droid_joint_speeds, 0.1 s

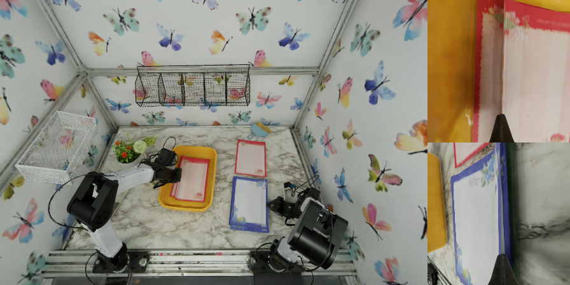R joints -36 82 28 -33 -45 -17, 217 -314 39, 46 56 -69, -14 -73 -67, 1. L joints -26 103 61 -22 5 -25, 353 117 53, 35 -25 -90, -9 -97 24, 1. Camera -120 -65 901, 63 0 -77, -1 -100 -1

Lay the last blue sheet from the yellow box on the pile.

[-0.01, 0.02, 0.00, 0.00, 0.00, -0.01, 1.00, 0.00, 0.00, 0.00, 0.00, 0.00, 0.00, 1.00]
